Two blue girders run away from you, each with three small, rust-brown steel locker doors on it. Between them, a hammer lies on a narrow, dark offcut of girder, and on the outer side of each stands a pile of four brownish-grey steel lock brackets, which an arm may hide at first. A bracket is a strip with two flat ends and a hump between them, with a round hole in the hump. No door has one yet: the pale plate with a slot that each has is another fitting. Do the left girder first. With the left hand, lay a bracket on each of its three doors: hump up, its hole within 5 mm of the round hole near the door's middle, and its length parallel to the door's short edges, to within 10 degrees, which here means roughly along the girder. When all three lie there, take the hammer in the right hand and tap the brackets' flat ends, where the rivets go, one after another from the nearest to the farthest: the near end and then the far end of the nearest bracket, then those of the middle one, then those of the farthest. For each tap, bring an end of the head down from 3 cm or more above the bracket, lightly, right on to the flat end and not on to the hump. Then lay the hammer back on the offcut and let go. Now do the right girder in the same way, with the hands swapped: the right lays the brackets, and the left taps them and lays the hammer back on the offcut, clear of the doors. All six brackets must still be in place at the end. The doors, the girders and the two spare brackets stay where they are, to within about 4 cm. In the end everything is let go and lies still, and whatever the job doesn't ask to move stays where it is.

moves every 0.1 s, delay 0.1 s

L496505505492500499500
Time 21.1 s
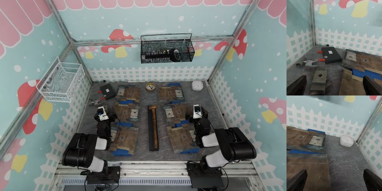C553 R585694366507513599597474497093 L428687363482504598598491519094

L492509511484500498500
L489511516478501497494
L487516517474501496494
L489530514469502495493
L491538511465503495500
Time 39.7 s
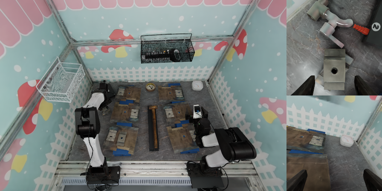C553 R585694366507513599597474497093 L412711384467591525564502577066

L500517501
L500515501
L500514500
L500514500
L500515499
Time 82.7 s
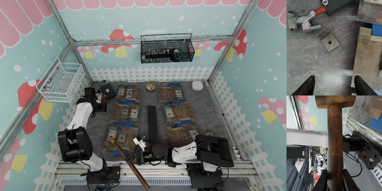C553 R470686280401510487509599508023 L418693366498591541600500504066

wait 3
R501501503500500499490
R501503505499500498490
R501505506499500497490
R502505506499499496490
R501503505499499497490
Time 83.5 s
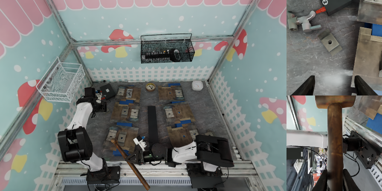C553 R471688281402512488512599508023 L418693366498591541600500504066

R501501503
R500496499
R499494498
R499493498
R499493498500498502490
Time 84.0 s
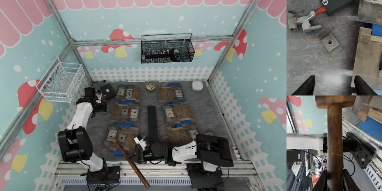C553 R471690283402516489515599507023 L418693366498591541600500504066

R499493499
R499493500
R499493500
R499493500
R499493500
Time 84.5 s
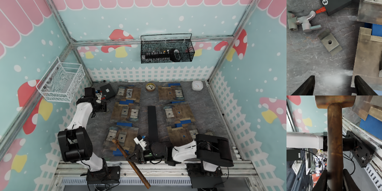C553 R471690282402516487515599507023 L418693366498591541600500504066

R499494500
R499494500
R499494500
R499495500
R499496500
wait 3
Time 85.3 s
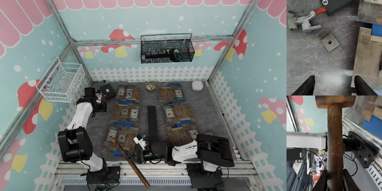C553 R471689282402514487514599507023 L418693366498591541600500504066

hold
R501509500498500496490
R502517500497500492490
R504525500495501489490
R505530499494501487490
R507533499493501485490
R509536498493501484490
R511538498492501483490
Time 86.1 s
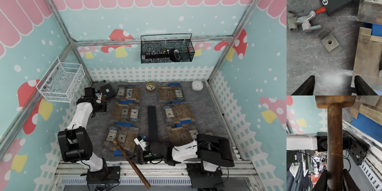C553 R472695282404524487523597504023 L418693366498591541600500504066

R512539498492501483490
R506519499496501492490
R501505500499500499490
R498492501501500505490
R495480501503500511490
R494467506506500516490
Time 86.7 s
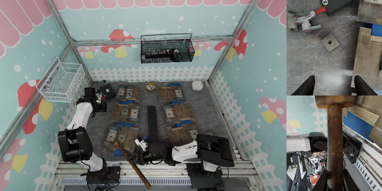C553 R473697282405528487528596502023 L418693366498591541600500504066

R493458511508500520490
R496468525507500515490
R499478536506499510490
R502489538505499505490
R502497525504498502490
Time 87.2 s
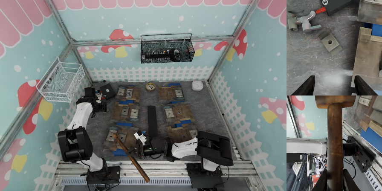C553 R471687291401514490513599508023 L418693366498591541600500504066

R503504515502496500490
R503509509501495498490
R504511509500495497490
R504514512499497496490
R503516511499498495490
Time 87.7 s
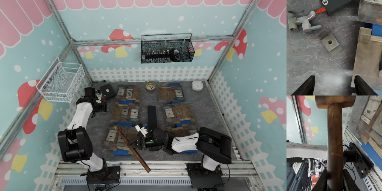C553 R473684300401511490510599511023 L418693366498591541600500504066

R502517508498498495490
R502518506498498495490
R502519506498498495490
R502520507498498494490
R501520506498498494490
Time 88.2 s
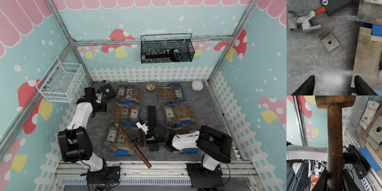C553 R474684304401511490510599512023 L418693366498591541600500504066

R500520503498498494490
R500520500497498495490
R500520499497498495490
R500520499497499495490
R500519500497499495490
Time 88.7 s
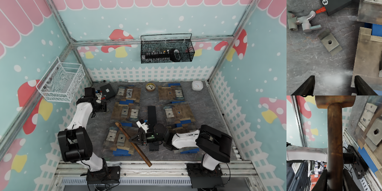C553 R474684305401512489511599512023 L418693366498591541600500504066

R500516500498499496490
R500510500499499497490
R500504500
hold
hold
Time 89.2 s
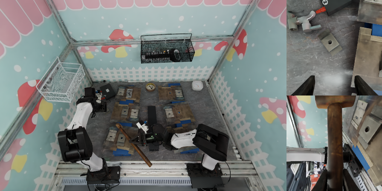C553 R474689305402516488515598510023 L418693366498591541600500504066

hold
R501507500497501497490
R502515499494501493490
R504522498492501490490
R505527497490501488490
R507530497489501487490
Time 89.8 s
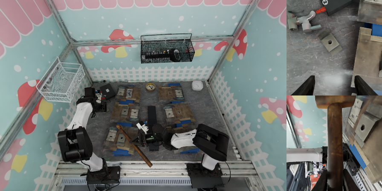C553 R475692305403520487519598508023 L418693366498591541600500504066

R508531496488502486490
R510531495488502486490
R511531494487502485490
R505514497494501494490
R501502499498501499490
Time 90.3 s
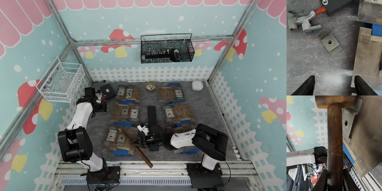C553 R476698304405528486528596501023 L418693366498591541600500504066

R499490500502501505490
R496479502506500510490
R492467507510502515490
R489458512513503519490
R484464524512508515490
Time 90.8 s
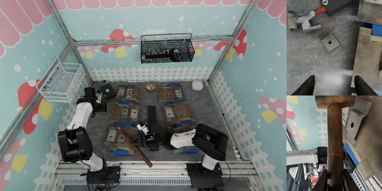C553 R475694305404523487523597505023 L418693366498591541600500504066

R479474536510513510490
R483485534507513505490
R486496535504515501490
R489502533502515499490
R489504532502514498490
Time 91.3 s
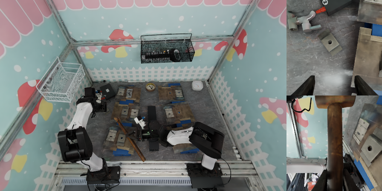C553 R468687315401515498514598513023 L418693366498591541600500504066

R493504526501512498490
R496504523501511498490
R497504520500510498490
R496504519500509498490
R496504518500508499490
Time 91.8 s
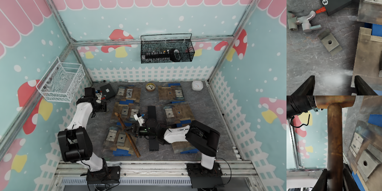C553 R465688322402517509518598512023 L418693366498591541600500504066

R497503516500508499490
R498502515500507499490
R498502515500507499490
R497501515500507499490
R498500513501507499490
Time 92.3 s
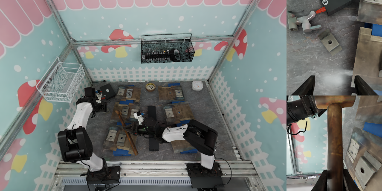C553 R464690326403519514520597511023 L418693366498591541600500504066

R500500509500505500490
R501500507500504500490
R500500505500504500490
R500500505500503500490
R500499505500503500490
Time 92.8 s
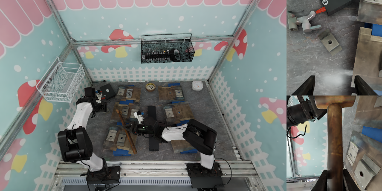C553 R463690328403519516521597511023 L418693366498591541600500504066

R500499504
R500499503
R500499502
hold
hold
